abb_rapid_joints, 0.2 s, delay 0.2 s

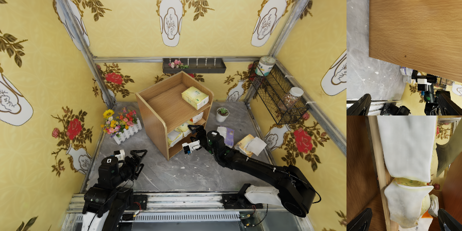R joints 42 73 38 17 4 -89, 314 -43 205, 76 58 -31, 24 20 95, 88. L joints -12 15 39 -53 24 -77, 149 206 233, 70 -55 -45, 36 -27 89, 89. Camera -128 58 902, 63 0 -77, -1 -100 -1
T_ROB_R: MoveAbsJ [42.1,73.0,37.9,16.8,4.2,-88.8], vmax, fine, tool0;
T_ROB_R: g_MoveTo 88.4;
T_ROB_L: MoveAbsJ [-11.6,15.3,39.5,-53.4,24.3,-77.1], vmax, fine, tool0;
T_ROB_L: g_MoveTo 88.8;

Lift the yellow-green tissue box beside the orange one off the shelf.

T_ROB_R: MoveAbsJ [41.6,81.3,40.8,18.4,4.2,-88.2], vmax, fine, tool0;
T_ROB_R: g_MoveTo 88.8;
